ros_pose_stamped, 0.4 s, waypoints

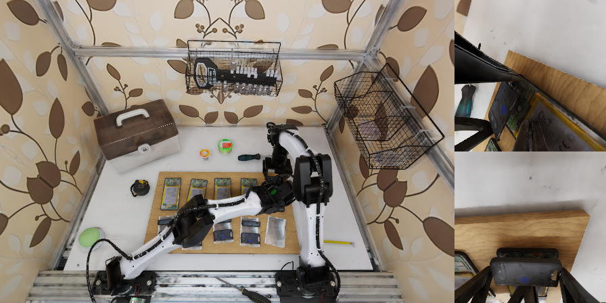R 393 -243 46, -21 0 -98, -10 -100 2, 72. L 342 -239 36, 68 -26 -69, -72 -38 -57, 2. Camera -123 -33 894, 61 0 -79, 0 -100 1
right_pose: {position: {x: 0.3930, y: -0.2427, z: 0.0462}, orientation: {x: 0.993, y: -0.049, z: -0.103, w: 0.006}}
right_gripper: {position: 0.0717}
left_pose: {position: {x: 0.3425, y: -0.2391, z: 0.0360}, orientation: {x: -0.740, y: 0.544, z: -0.381, w: 0.108}}
left_gripper: {position: 0.0021}

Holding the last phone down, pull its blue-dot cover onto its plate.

right_pose: {position: {x: 0.3901, y: -0.2430, z: 0.0520}, orientation: {x: 0.993, y: -0.047, z: -0.107, w: -0.002}}
right_gripper: {position: 0.0308}
left_pose: {position: {x: 0.3337, y: -0.2294, z: 0.0091}, orientation: {x: -0.742, y: 0.564, z: -0.344, w: 0.114}}
left_gripper: {position: 0.0028}
